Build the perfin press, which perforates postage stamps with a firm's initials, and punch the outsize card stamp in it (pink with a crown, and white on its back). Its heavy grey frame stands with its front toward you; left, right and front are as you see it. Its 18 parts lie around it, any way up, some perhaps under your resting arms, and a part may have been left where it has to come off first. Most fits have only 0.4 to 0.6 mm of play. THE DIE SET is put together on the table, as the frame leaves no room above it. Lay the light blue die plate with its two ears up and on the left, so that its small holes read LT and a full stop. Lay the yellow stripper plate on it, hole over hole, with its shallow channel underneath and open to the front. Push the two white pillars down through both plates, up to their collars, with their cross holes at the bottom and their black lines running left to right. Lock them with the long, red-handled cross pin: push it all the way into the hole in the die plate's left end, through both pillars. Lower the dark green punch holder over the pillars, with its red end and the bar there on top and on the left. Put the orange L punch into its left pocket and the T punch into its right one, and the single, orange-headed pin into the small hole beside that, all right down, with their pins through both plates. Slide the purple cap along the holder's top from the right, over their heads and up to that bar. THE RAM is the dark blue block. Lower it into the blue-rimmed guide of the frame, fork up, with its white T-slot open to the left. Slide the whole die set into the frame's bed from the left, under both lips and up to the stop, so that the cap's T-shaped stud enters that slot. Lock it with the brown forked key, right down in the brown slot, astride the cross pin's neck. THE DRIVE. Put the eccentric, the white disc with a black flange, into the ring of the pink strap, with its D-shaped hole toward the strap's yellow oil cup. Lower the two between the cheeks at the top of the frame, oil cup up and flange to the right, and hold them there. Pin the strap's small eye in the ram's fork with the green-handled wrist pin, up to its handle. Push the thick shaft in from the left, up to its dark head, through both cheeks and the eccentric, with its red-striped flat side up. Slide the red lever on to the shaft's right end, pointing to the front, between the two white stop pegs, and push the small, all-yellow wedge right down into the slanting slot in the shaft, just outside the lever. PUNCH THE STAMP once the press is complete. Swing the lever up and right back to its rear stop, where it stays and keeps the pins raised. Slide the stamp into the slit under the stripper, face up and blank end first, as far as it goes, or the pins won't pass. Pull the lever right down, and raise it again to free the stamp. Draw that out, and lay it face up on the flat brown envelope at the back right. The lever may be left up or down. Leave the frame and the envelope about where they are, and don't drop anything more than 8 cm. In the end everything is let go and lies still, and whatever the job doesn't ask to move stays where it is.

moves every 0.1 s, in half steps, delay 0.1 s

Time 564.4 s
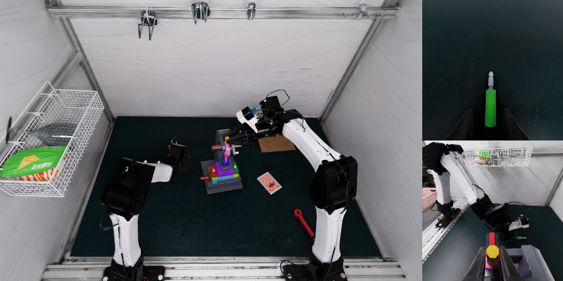C550 R514652375404519481482502598016 L461719398490571570599500514040

L501494504
L501494503
L501494503
L501496503
L501496503
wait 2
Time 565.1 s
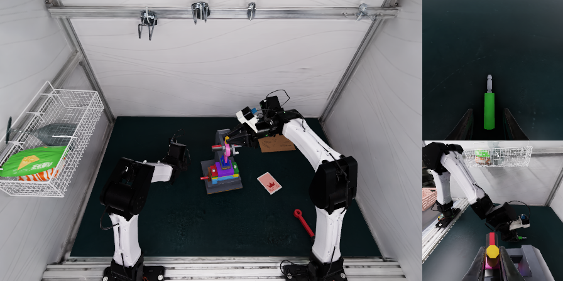C550 R514652375404519481482502598016 L461718399491571570599500514040

hold
hold
L500500500500500500461
L500500500500500500461
L501500498500500500483
L499500497500500500489
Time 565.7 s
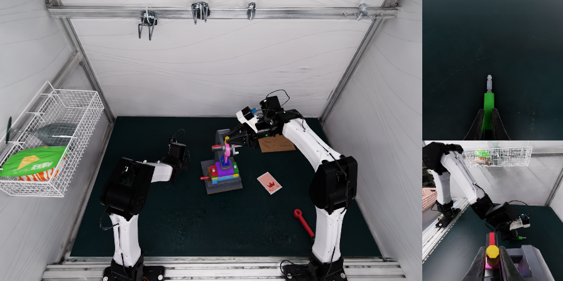C550 R514652375404519481482502598016 L461718399491570570599500514012

L499500497500500500489
L499500497500500500489
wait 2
L499478497
L499456497
L499458497
L499460502
L501474503
L501488498
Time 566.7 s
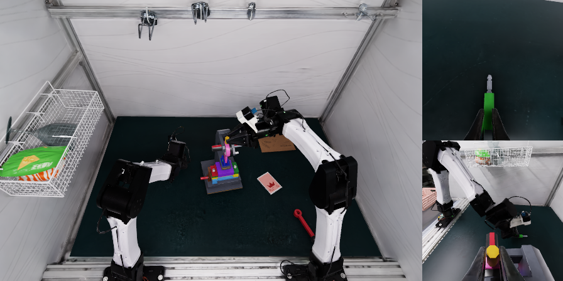C550 R514652375404519481482502598016 L461714399491570571599500513012

L501490498
L500488500
L501486503
L501486503
L501490503
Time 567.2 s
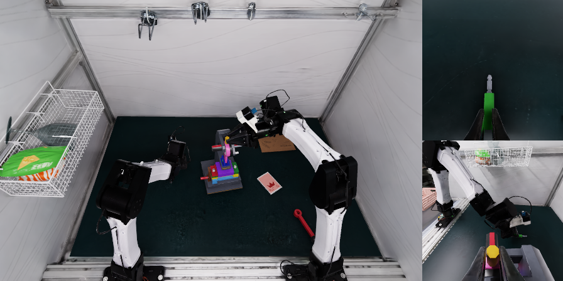C550 R514652375404519481482502598016 L461713398491571570599500513012

hold
hold
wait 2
L503488484499508504490
L506474470499518508490
L509462456499524510490
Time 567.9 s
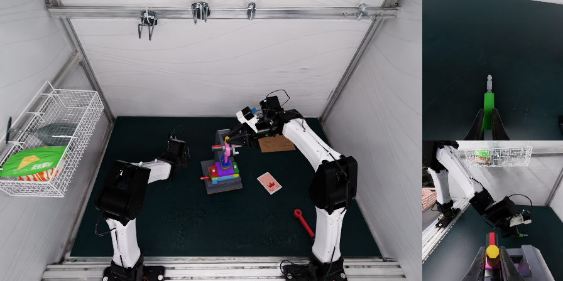C550 R514652375404519481482502598016 L461710398491570571599501512012

L508464446497530514490
L517472440496538518490
L524478436497548522490
L529482440500552525490
L531482447504554525490
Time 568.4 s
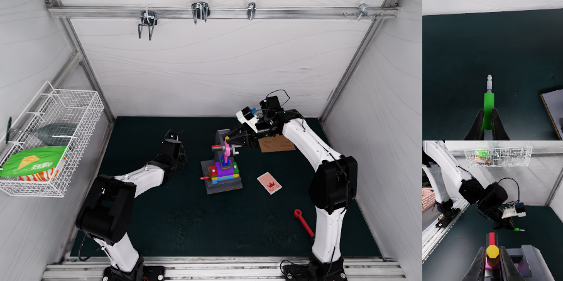C550 R514652375404519481482502598016 L463699390499567575599508494012

L534484457508554526490
L535486461510556525490
L538484469515556524490
L540480471517554525490
L542478477519554524490
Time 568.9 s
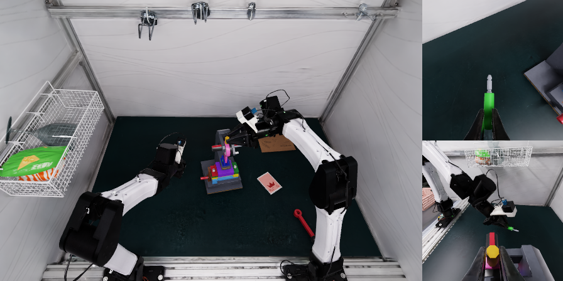C550 R514652375404519481482502598016 L467693382514562577589526463012

L544478477521552524490
L544482477524552523490
L544482477526552524490
L543482479527550524490
L545478480529550525490
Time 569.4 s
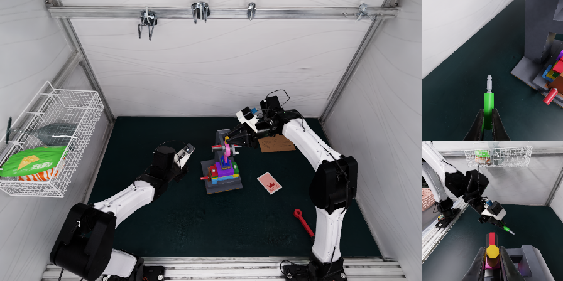C550 R514652375404519481482502598016 L473688378527555579571544445012

L547478480532548524490
L547480480532548524490
L547482480532546524490
L549480481534546525490
L550480479536544523490
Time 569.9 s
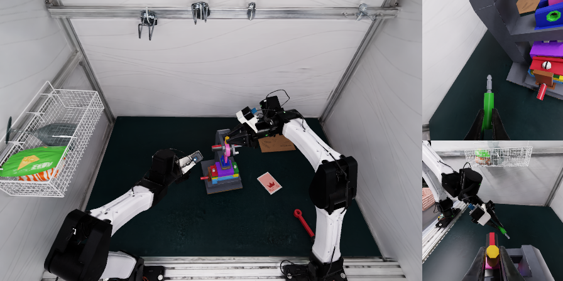C550 R514652375404519481482502598016 L480683375540547579547564439012

L550482479536544523490
L552486478536542523490
L553490481534538523490
L542494483524530515490
L536502487519522511490
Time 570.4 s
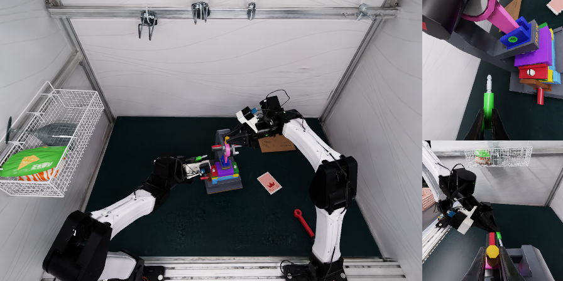C550 R514652375404519481482502598016 L488680372551538577523580445012

L531510490514518507490
L534518488511516506490
L531524490506514506490
L529526491504514506490
L527526490504512506490
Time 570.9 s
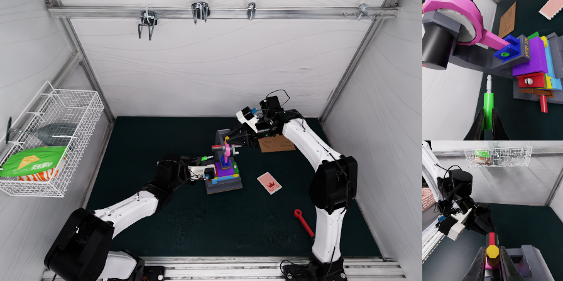C550 R514652375404519481482502598016 L492679372555535576515585450012

L524524491504512506490
L522524491505510504490
L515522493503508503490
L511522493499506502490
L508522494
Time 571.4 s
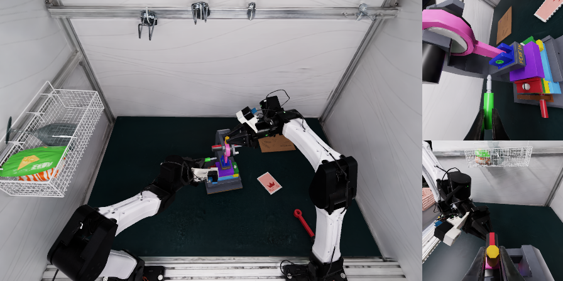C550 R514652375404519481482502598016 L495679371557533575511587452012

L508524494
L508522494
L506520494
L504512495
L503504497
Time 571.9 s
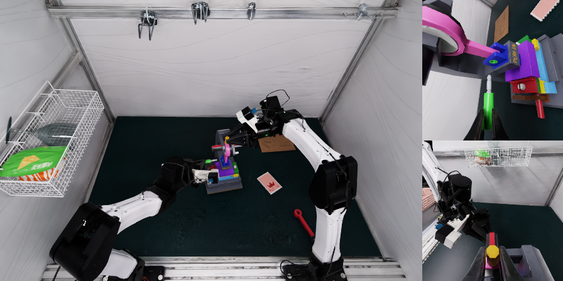C550 R514652375404519481482502598016 L495682371557535574510587451012

hold
hold
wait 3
R499500497
R499500496
R499500496
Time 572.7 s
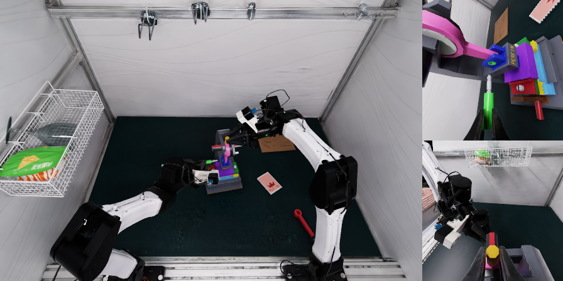C550 R514652375404519482482502598016 L496682370558534574510587451012

R499498496
R501494496
R501494496
R501494496
R501496498
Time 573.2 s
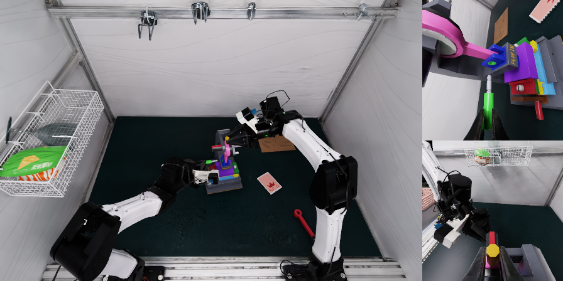C550 R514652375404519482482502598016 L496682370558534574510587451012

hold
hold
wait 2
L508502503
L512504502
L518502504502500501490
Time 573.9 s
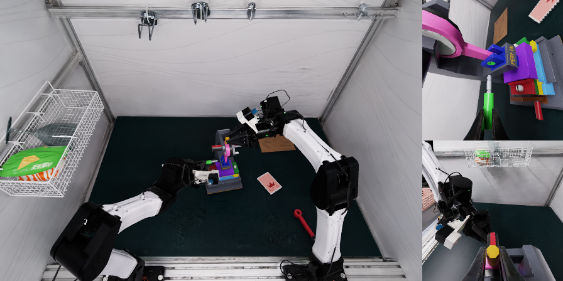C550 R514651375404519482482502598016 L496683370559535573510586451012

L516494508
L517488512507496498490
L516482514507496498490
L512478515508494496490
L510472514508496496490
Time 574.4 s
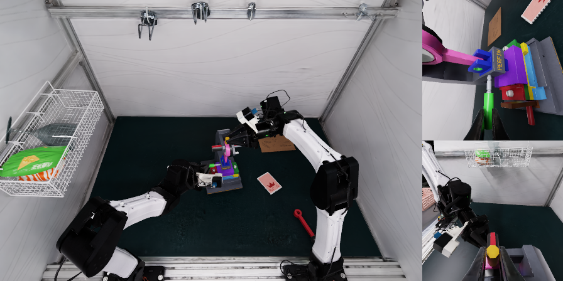C550 R514651375404519482482502598016 L499687369558538572507586449012

L510470514508498494490
L510468514508498494490
L511468512508498494490
L511468512508498494490
L509470512508500494490
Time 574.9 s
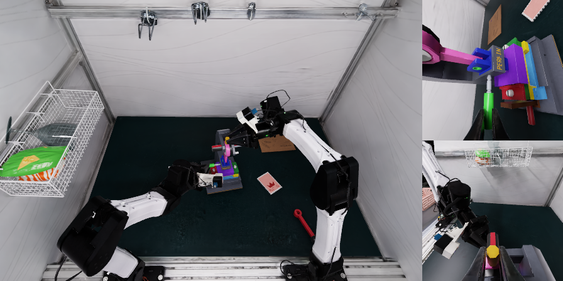C550 R514651375404519482482502598016 L499687370556538573507586450012

L510472508506502494490
L511476504505502493490
L511478504505504493490
L510480501505504493490
L511482500504504495490
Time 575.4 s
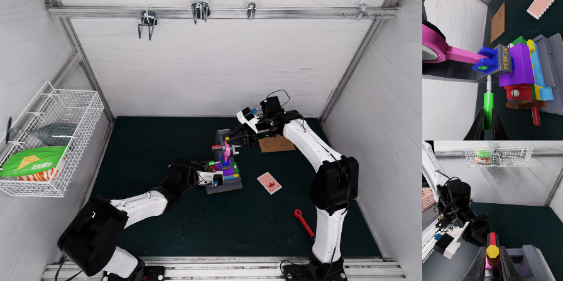C550 R514651375404519482482502598016 L498686371555537575508587451012

L511484500504504495490
L511484500504504495490
L510484501504504495490
L511484500504504495490
L511484500504504495490
L511484500504504495490
L511484500504504495490
L511484500504504495490
L511484500504504495490
L504482499504504495490
L500480500506504496490
L496480499506504496490
L493480495504504495490
L486500493
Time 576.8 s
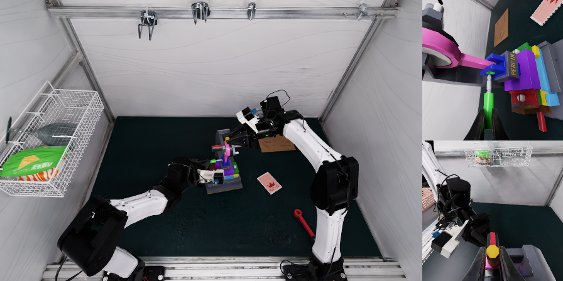C550 R514651375404519482482502598016 L500682372559533574510588453012

L484516490496498505490
L484524492494496506490
L483530494492494510490
L482534496490492509490
L480536497490492511490
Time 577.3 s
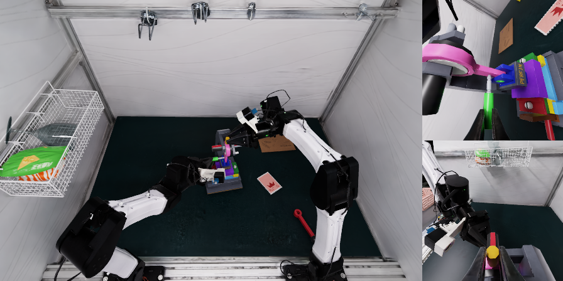C550 R514651375404519482482502598016 L502678371562528573512589456012

L480538497490490511490
L484538498490492511490
L482538498490492511490
L482538498490492511490
L482540498490492511490
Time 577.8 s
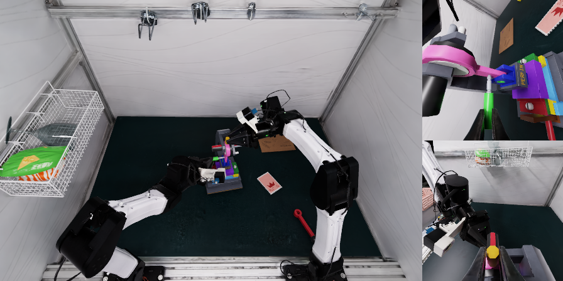C550 R514651375404519482482502598016 L502678371562528573512589456012

L482540498490492511490
L482540496490492511490
L484538497490492511490
L484538497490494509490
L484534498491494507490
L485526499494496506490
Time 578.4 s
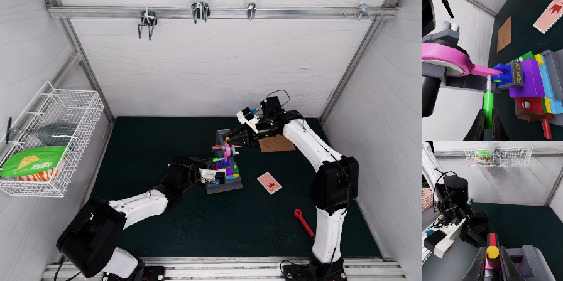C550 R514651375404519482482502598016 L502680371560531574511588454012

L488522498494496504490
L489522496494498504490
L491522497494498504490
L491520497494498504490
L491520495494498504490
L491520495494498504490
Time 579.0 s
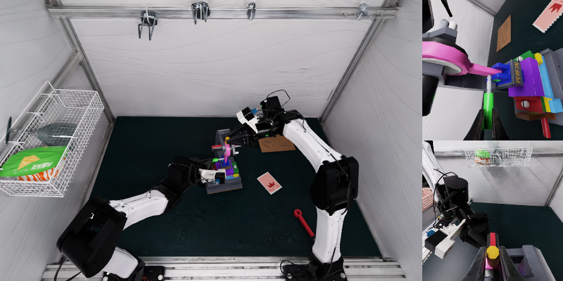C550 R514651375404519482482502598016 L502680371560530574511588455012

L493520495494498504490
L493520495494498504490
L493518495494498506490
L493518495494498506490
L494516498494500504490
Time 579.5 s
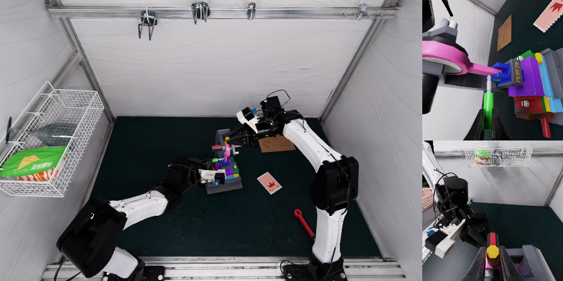C550 R514651375404519482482502598016 L502680371560530574511589455012

L497514497496500505490
L501514498
L503512497
L513476505508504494490
L513478505506504494490
